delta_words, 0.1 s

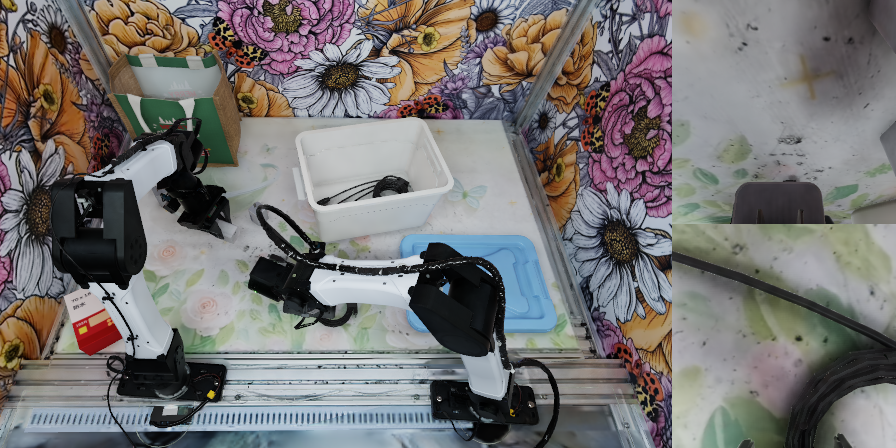R -28 816 342, 6 94 35, 99 -1 -13, 33. L -237 763 490, 35 93 -9, 36 -5 93, 34. Camera 844, 2 83 55, 100 -2 0

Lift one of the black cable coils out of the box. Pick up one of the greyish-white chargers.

R right 1 up 24 away 3 tipnear 1 ccw 3 tipleft 1 open 1 L right 0 close 34
